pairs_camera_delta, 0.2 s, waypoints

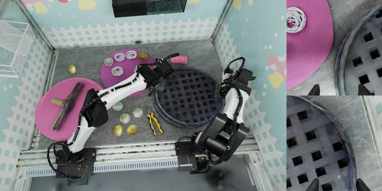R 401 -17 877, 10 -2 99, 98 16 -10, 51. L 67 -67 907, 12 -3 99, 97 19 -12, 51. Camera 899, -2 -46 -89

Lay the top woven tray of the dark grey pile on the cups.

R: position x=+15 y=+19 z=-7 rotation rx=+0.5 ry=+0.9 rz=+1.7 grip=-1 | L: position x=+0 y=+1 z=+3 rotation rx=+0.0 ry=-0.3 rz=+0.0 grip=-1
